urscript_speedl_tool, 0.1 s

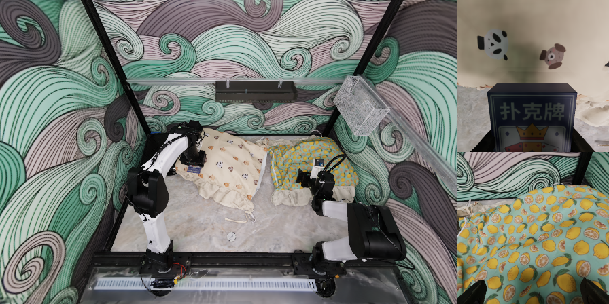R 391 752 526, 15 35 93, 99 -2 -15, 93. L -160 706 538, 2 98 18, 99 1 -17, 59. Camera 866, -1 75 66, 100 1 0

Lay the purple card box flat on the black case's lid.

speedl(in_tool([0.000, 0.000, 0.000, 0.00, 0.00, 0.00]), a=5) # right
rq_move(0) # right
speedl(in_tool([0.048, -0.129, 0.002, 0.04, -0.01, -0.22]), a=5) # left
rq_move(99) # left
